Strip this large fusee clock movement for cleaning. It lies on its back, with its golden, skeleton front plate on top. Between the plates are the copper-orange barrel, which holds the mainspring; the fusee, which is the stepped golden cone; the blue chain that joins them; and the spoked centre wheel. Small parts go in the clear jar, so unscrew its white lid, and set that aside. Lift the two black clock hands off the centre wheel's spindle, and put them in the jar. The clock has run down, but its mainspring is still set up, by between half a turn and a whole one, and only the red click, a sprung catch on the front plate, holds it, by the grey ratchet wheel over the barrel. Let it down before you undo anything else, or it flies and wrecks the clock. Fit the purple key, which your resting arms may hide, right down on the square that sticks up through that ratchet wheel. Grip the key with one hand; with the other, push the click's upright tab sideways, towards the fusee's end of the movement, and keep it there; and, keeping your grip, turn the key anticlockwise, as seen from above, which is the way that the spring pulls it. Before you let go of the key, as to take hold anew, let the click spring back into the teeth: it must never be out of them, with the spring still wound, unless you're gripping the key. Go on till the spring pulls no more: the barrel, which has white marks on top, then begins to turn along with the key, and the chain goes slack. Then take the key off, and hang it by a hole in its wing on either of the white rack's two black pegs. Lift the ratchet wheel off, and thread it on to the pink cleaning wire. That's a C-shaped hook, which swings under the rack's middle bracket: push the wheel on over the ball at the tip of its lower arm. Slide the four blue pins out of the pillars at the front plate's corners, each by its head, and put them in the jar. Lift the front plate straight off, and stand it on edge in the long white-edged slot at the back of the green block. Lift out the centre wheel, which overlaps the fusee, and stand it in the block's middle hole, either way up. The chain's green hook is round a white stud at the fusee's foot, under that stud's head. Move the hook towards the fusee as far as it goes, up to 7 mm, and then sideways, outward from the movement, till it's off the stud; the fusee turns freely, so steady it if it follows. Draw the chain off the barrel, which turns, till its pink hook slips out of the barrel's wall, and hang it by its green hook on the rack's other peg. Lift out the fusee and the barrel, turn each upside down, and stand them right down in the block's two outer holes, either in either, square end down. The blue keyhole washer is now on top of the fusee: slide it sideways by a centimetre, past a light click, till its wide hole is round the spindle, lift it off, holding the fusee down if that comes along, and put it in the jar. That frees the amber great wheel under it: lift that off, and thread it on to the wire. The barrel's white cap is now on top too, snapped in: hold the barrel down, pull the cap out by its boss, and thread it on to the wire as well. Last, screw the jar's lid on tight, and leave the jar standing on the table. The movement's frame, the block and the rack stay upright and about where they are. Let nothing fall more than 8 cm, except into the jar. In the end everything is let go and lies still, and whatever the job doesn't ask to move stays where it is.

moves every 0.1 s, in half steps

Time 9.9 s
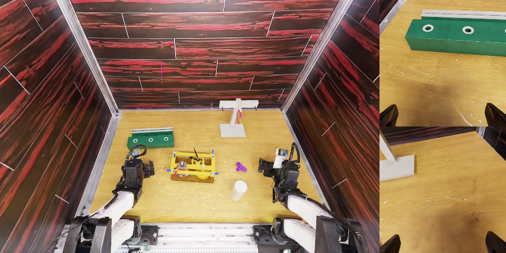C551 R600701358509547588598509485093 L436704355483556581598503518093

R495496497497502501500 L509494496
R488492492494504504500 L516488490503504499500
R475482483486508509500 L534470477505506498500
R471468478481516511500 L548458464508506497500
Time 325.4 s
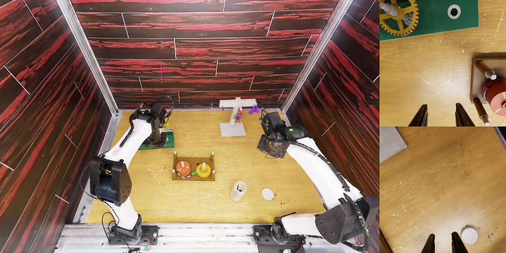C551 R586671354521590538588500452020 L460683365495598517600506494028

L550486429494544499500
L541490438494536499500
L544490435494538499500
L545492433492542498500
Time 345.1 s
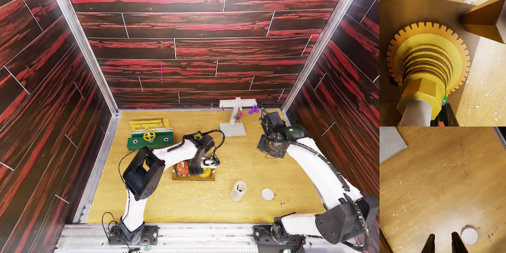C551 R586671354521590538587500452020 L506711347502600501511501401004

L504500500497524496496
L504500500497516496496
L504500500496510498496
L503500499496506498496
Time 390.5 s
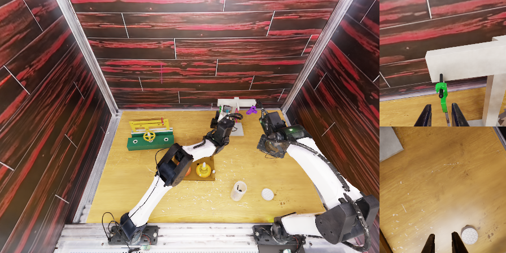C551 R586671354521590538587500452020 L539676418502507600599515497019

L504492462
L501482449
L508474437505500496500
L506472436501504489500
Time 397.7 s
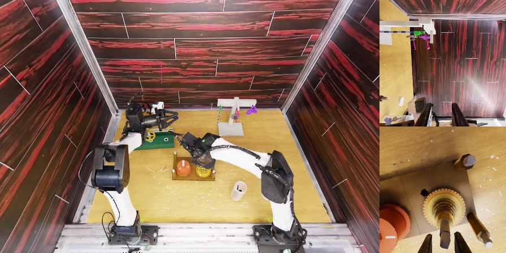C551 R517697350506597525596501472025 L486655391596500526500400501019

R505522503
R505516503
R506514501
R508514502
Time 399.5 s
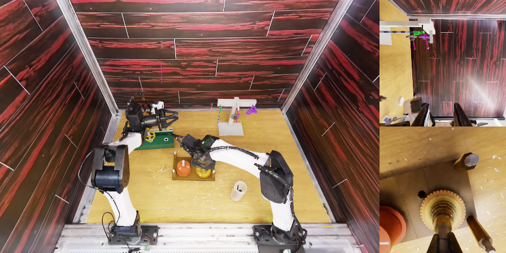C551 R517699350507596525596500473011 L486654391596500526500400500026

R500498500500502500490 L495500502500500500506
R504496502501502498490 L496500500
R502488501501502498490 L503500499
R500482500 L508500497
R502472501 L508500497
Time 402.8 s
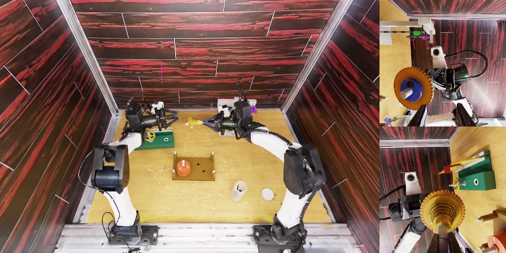C551 R516663389409527531524596488011 L486654390596500526500400500029

R488430505522482536490
R490428502523484534490
R492434503523484534490
R494442504520484531490
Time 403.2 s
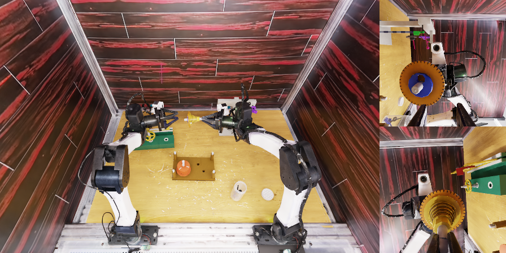C551 R515661392406514530512599491011 L486654390596500526500400500029

R496444500519484528490
R496444498519486525490
R497444492519486521490
R497448487519488516490
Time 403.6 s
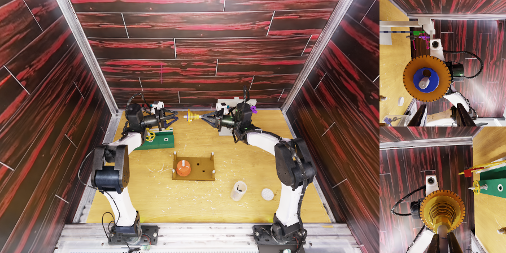C551 R515659394405506529504600492011 L486654390596500526500400500029

R499452484517488511490
R499458484516488508490
R499460484516488508490
R500460487516490508490
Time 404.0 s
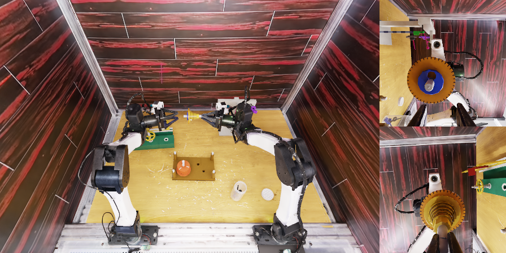C551 R514658393404504528502600494011 L486654390596500526500400500029

R499464488515492506490
R500472491512494504490
R500478496508496502490
R501482498506500501490
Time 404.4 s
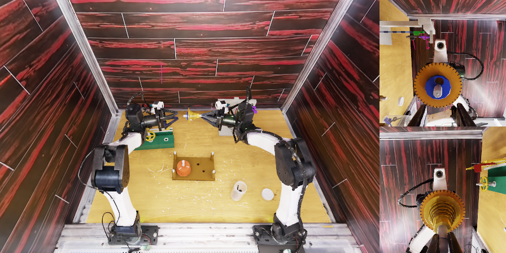C551 R514656392403501524500600498011 L486654390596500526500400500029

R502484501
R501486503
R501486503
R501486503
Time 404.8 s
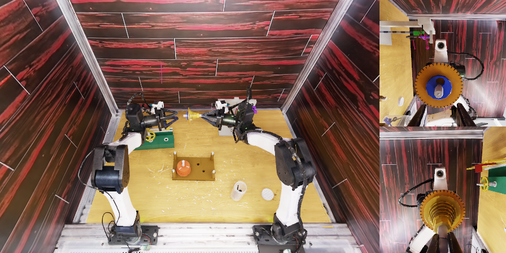C551 R514655392403501524500600499011 L486654391596500526500400500029

R500490500
R501492498
R501494498
R501496498
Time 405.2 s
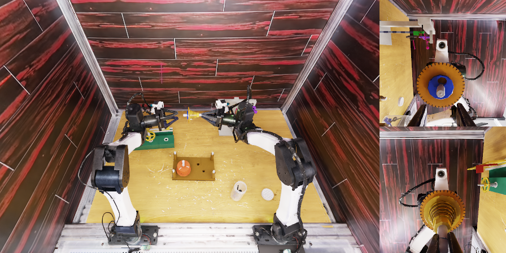C551 R514655392403500524500600499011 L486654391596500526500400500029

R501496498
R501496498
hold
hold
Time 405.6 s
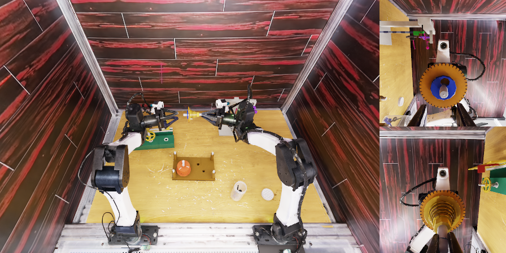C551 R514653392403500524500600500011 L486654391596500526500400500029

hold
R499504502
R499504502
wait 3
L504500500
L507500499
L517498502
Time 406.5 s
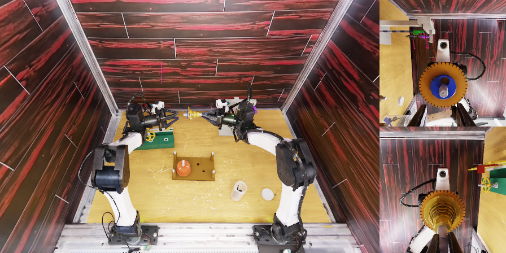C551 R514654392403500525500600500011 L487654390597500526500400500029

L525496504
L520498506
L519500507
L516504508
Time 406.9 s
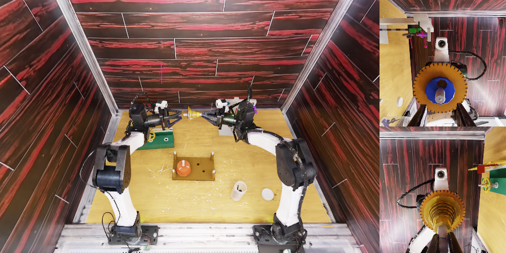C551 R514654392403500525500600500011 L491653390597500525500400499029

L516504508
L516504508
L513506509
L512506511
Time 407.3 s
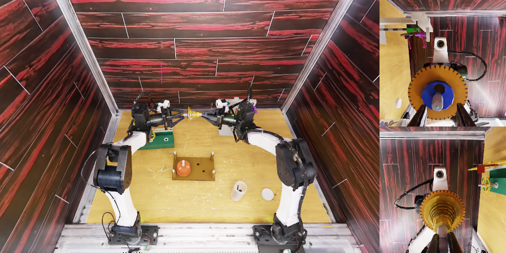C551 R514654392403500525500600500011 L493652390597500525500400499029

L511508510
L508510511
L506512510
L502514510497496501500
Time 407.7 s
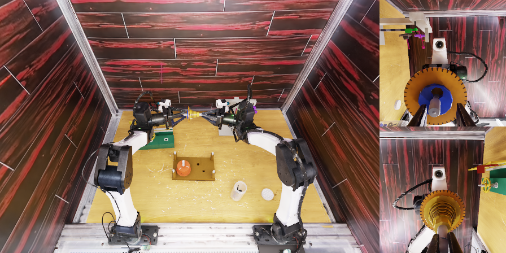C551 R514654392403500525500600500011 L495652391597500525500400498029

L502514510
L500514509
L501514507
L501514507
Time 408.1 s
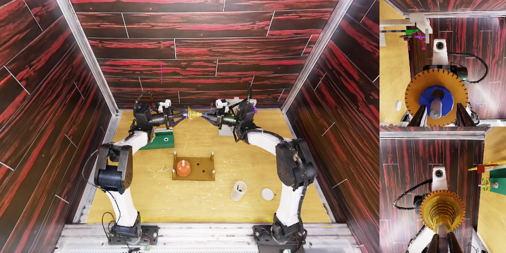C551 R514654392403500525500600500011 L495652391597500526500400498029

L500512504
L498508504
L499504502
hold
hold
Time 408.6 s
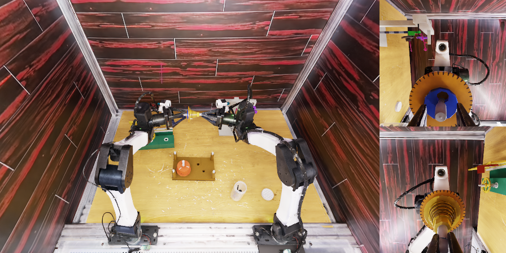C551 R514654392403500525500600500011 L495653392596500527500400499029

L500502500497500501470
L500500500499500502470
L500500500500500500489
L500500500500500500489
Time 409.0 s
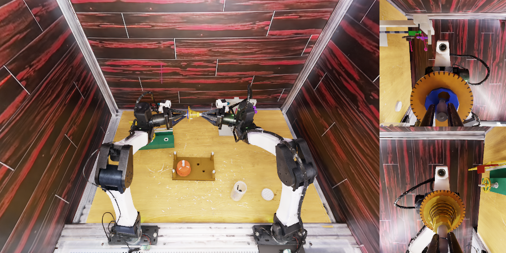C551 R514654392403500525500600500011 L495653392596500527501400500011

L500500500500500500489
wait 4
R500502500500498500520
R500502500500498500520
R500502500500498500516
L499496497
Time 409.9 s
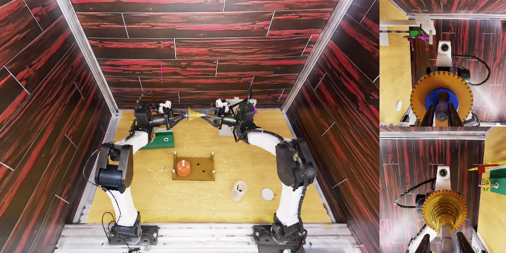C551 R514653392403500525500600500030 L495654392596501527501400501011

L499494497
L499494497
R504502500 L499494497
R512502499 L499494497
R529502497 L499494497
R545504496 L499494497
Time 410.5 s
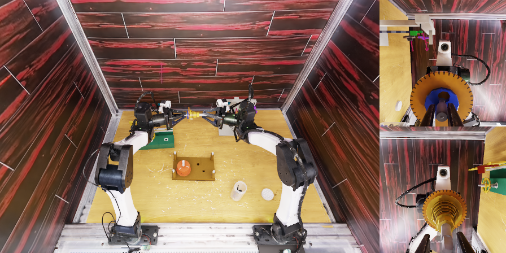C551 R516653392403500525500600500030 L495654392596501527501400501011

R558506492 L494496499
R565504484 L488496501
R534496473503500495500 L478498500
R504486466509502491500 L470498498
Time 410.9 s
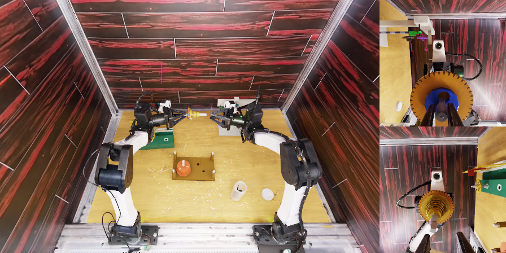C551 R525657393404501527501600499030 L495654392596500527501400499011

R461488462514504487500 L458498499499496502490
R431502463514506482500 L452496498
R423516470510510480500 L455496495499496502490
R425528480506514479500 L454488490500494504490
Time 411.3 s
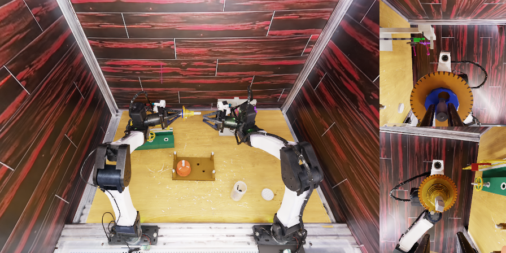C551 R514656387404506526508599507030 L488654394595501531501400500011

R431526489509520478500 L448482487501492507490
R428520492512522477500 L441474488504488509490
R450508497511518483500 L454478488503492508490
R450508501513518484500 L452482489502488510490
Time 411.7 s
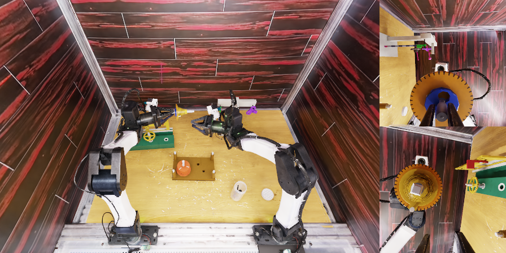C551 R502660384406513530517598511030 L480652394593504537505400498011

R445518501512518481500 L446484492500486513490
R432526501513520480500 L430478496503480517490
R444530500507514481500 L444476496504482513490
R444546500506516480500 L444472496505482516490
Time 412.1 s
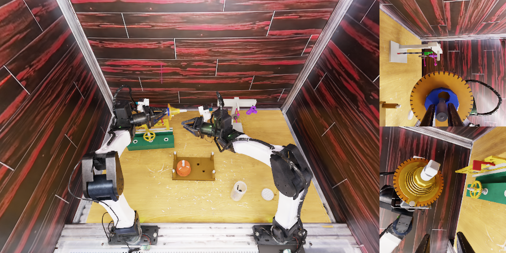C551 R491660381408517536524596517030 L471651394589510545512401498011

R445554506505518478500 L444474496503482520490
R435556505507520477500 L431472498504478522490
R448546500506514480500 L444474496504482518490
R447546498506514480500 L448478491503484520490
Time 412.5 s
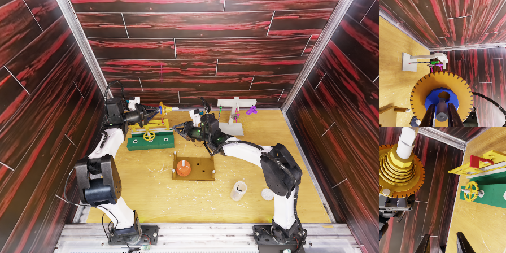C551 R481666380411522540532593520030 L463649395582517554521402498011

R447550502506516479500 L450482492500486522490
R436554503509518478500 L440482494500482527490
R453550500506516480500 L450480492502486521490
R451556495506514479500 L453488487500488522490
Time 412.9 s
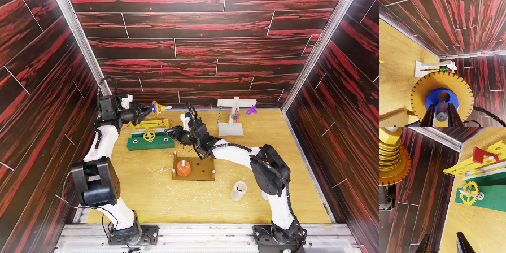C551 R471672379415527545540589523030 L455649396575525561532405500011

R451556500506516479500 L455490486498488526490
R439558500509518478500 L447486489499486529490
R457554500506516480500 L457486487500490522490
R454560492506514479500 L460496486497490523490
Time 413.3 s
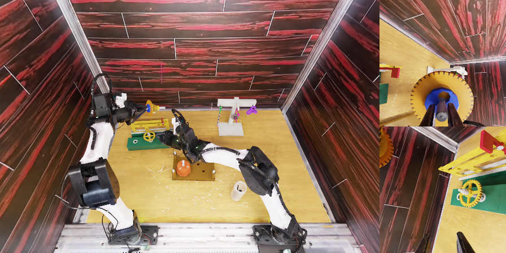C551 R461677377419530550547585525030 L448648396568534565543410503011

R454562497506516479500 L460500486493490526490
R442566499509516478500 L454498488493490530490
R459560497506514480500 L461496489495492522490
R459566492505514478500 L460510491493494523490
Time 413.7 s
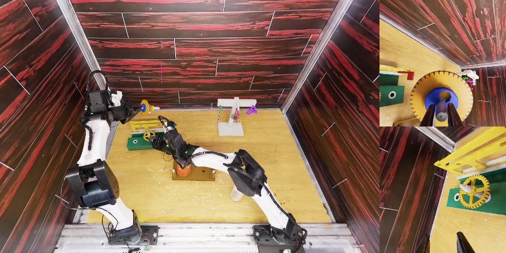C551 R452684376423533555553580527030 L443647396559543568555416505011

R457568496506516476500 L460524491487494525490
R446568499509516478500 L456524493487494529490
R464564495506512480500 L465518493488496523490
R465576489503512477500 L463526490486496527490
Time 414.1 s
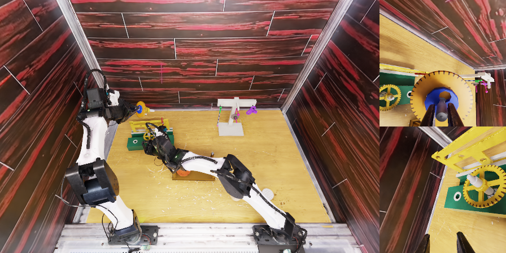C551 R442690375427535559559576528030 L438649396551552568565425509011

R462578494504514475500 L458534490484496532490
R465562498506514479500 L461532489485496528490
R477564493504512479500 L458538490481498533490
R489562490502512479500 L459544488478500538490
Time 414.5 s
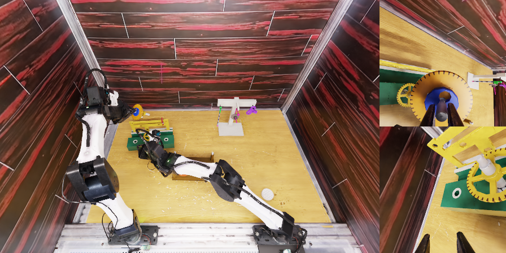C551 R435696374431536563564572528030 L433653396540563566576437514011

R496546498500510482500 L456552489475502545490
R504538500500508487500 L458562485471504548490
R511532501499506488500 L461570480467508546490
R511530501499506488500 L470574480466512545490
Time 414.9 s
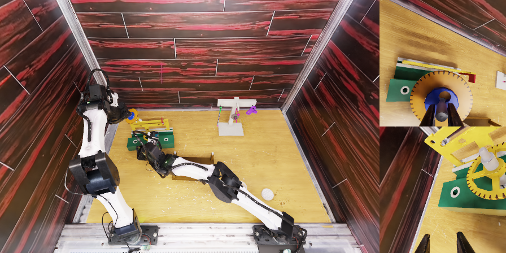C551 R434697374433537565566570528030 L425660396524577558589458519011

R510530498498506490500 L475578478464514544490
R510530498498506490500 L477580479464516544490
R505526498497504492500 L480576478466516541490
R504524497499502493500 L484566478468516535490
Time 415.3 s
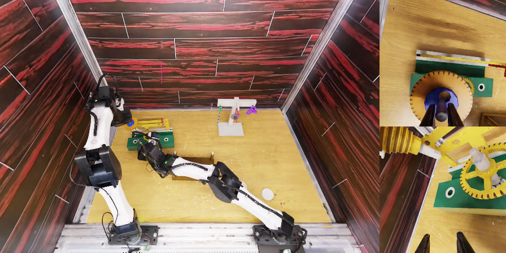C551 R435699375436539566569568526030 L422672395511589545597480517011

R502518496 L486554479472514528490
R500506496 L489536481479510519490
R499496497 L491528482481508515490
R498496499 L496526482483506511490
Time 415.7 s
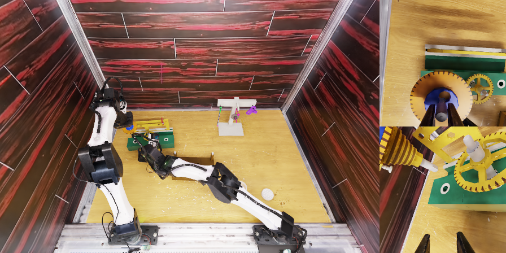C551 R436702374437541566570566526030 L420677395503593538599492513011

R500496500 L499528484484506510490
R500496500 L501528485482506509490
R499496502 L501530485482506509490
R499496502 L500530482481506506490
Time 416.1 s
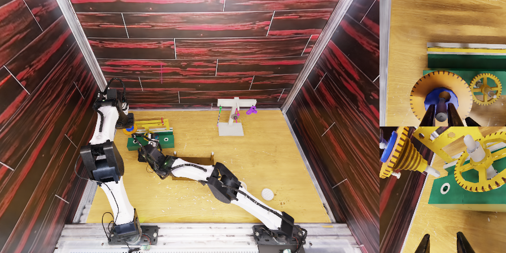C551 R436702374437541566570566526030 L420680395500594534599497510011

R500496500 L500528482483506507490
R500496500 L502520483485504503490
L502514483487502503490
R499496502 L504512484488502501490
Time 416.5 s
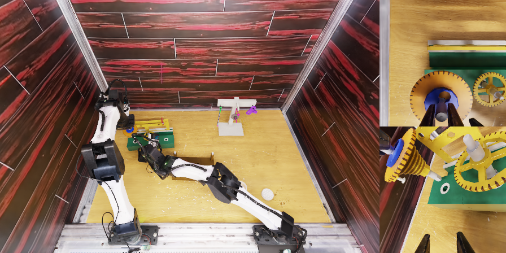C551 R436702374437541566570566526030 L420682394498595532600499509011

R499496502 L504510484489502499490
R500496500 L506508485489502499490
R500496500 L506508485489500499490
L505508487491500500490
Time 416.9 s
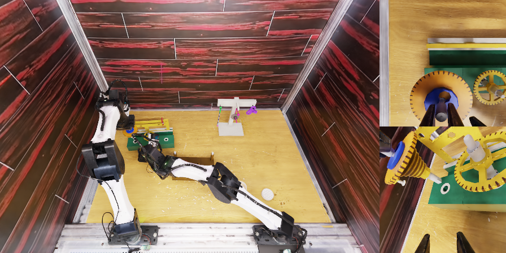C551 R436702374437541566570567526030 L420683394498596529600500508011

L504506488494500499490
R500496500 L502504492
R500496500 L500502496
R500496500
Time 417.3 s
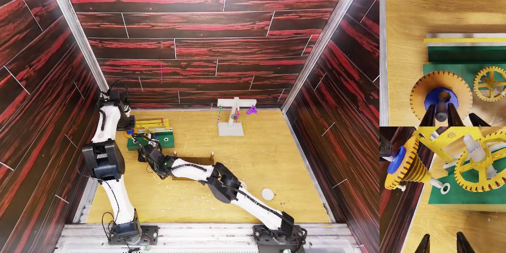C551 R436702374437540566570567526030 L420683392498596527600500508011

R500496500
hold
hold
hold
L500500500
L502502501
hold
L503502499
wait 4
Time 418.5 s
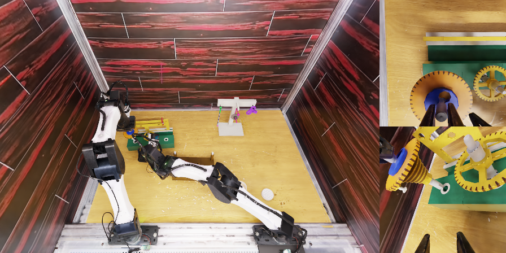C551 R436702374437540566570567526030 L420684392498596527600500508011

hold
L501498503
L501496503
L502496501
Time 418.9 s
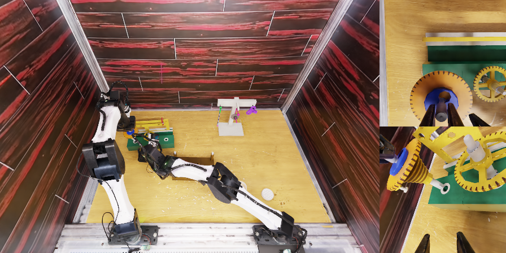C551 R436702374437540566570567526030 L421684392498596527600500508011

L502496501
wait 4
L500498500
L500500500
L500506500498500499490
L500512500
L500516500494500499490
L500522500494500499490
L499522502494500499490
L500524500492500498490
L500524500492500498490
L500522500494500499490
L500520500494500499490
